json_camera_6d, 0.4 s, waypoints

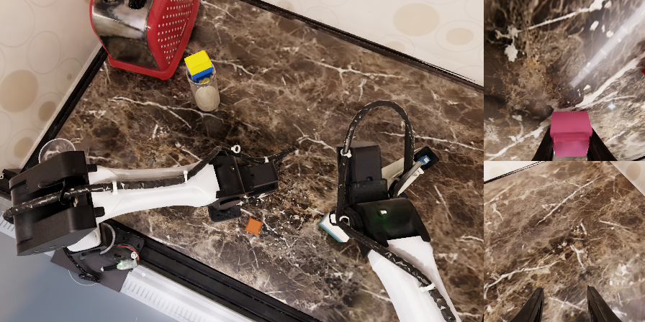R 282 38 626, 57 -21 79, 58 78 -22, 44. L -50 99 748, -9 28 96, 22 94 -25, 31. Camera 771, -1 -25 -97
{"right": {"position": [0.282, 0.038, 0.626], "rotation": [0.572, -0.587, -0.572, 0.585, 0.782, -0.217], "gripper": 0.044}, "left": {"position": [-0.050, 0.099, 0.748], "rotation": [0.971, -0.188, 0.144, 0.220, 0.943, -0.251], "gripper": 0.031}}

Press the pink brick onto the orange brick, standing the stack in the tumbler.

{"right": {"position": [0.282, 0.037, 0.626], "rotation": [0.572, -0.587, -0.573, 0.585, 0.782, -0.217], "gripper": 0.045}, "left": {"position": [-0.046, 0.099, 0.704], "rotation": [0.991, -0.005, 0.134, 0.041, 0.964, -0.265], "gripper": 0.000}}
